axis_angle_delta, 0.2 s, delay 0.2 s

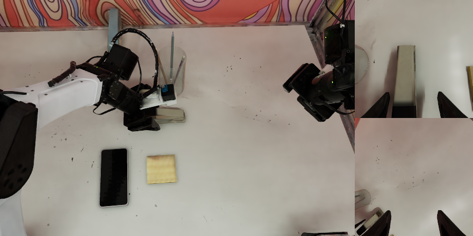R 338 -309 180, 42 -1 -91, -65 -70 -29, 64. L 366 28 40, 3 -59 -81, -100 -4 -1, 65. Camera 0 5 723, 47 -5 -88, -3 -100 4

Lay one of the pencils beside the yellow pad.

right position: 0.0 0.0 0.1; rotation: 0.39 -0.92 -0.06 0.1; gripper: 6.4
left position: 4.0 -1.5 13.2; rotation: -0.46 -0.69 0.56 27.1; gripper: 5.0
